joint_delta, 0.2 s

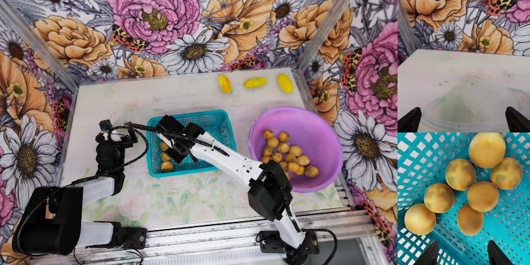R joints 53 128 112 -57 -1 0, 306 98 85, 17 23 -96, 80 -61 -1, 55. L joints 0 90 20 56 -13 -4, 392 340 116, 95 22 -23, 23 -97 1, 93. Camera 45 4 822, 42 2 -91, 2 -100 -1

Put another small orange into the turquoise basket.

R463429545345494474501
